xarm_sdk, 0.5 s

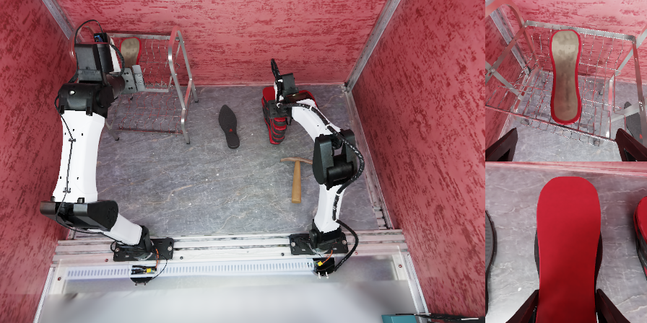R 509 -197 126, 56 8 -83, 12 -99 -1, 56. L 426 301 399, 82 12 -57, 14 -99 -1, 94. Camera -148 -24 955, 46 -2 -89, -4 -100 1
right.set_servo_cartesian([509.3, -196.7, 125.9, -179.2, -34.3, 6.2])
right.set_gripper_position(502)
left.set_servo_cartesian([425.5, 301.2, 399.4, -179.1, -55.5, 7.2])
left.set_gripper_position(843)

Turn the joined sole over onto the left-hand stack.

right.set_servo_cartesian([503.4, -199.6, 117.4, -179.9, -32.2, 6.6])
right.set_gripper_position(253)
left.set_servo_cartesian([425.5, 301.2, 399.3, -179.1, -55.5, 7.2])
left.set_gripper_position(848)
